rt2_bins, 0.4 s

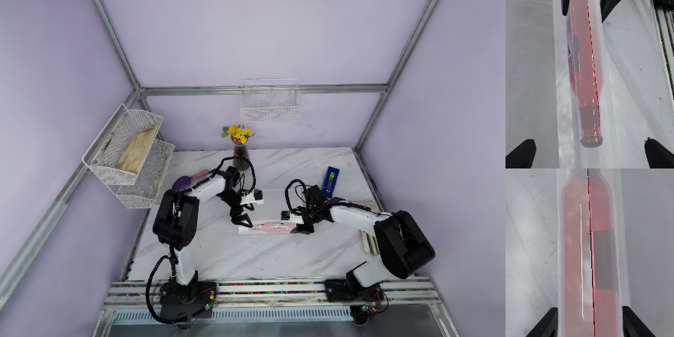R 242 -108 42, 9 52 -85, 99 0 10, 54. L 263 73 93, -28 -60 -75, -95 8 29, 93. Camera -146 61 888, 65 0 -76, -2 -100 -1

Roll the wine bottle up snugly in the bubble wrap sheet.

0 132 127 132 125 183 125 143 119 127 131 129 74 128 1
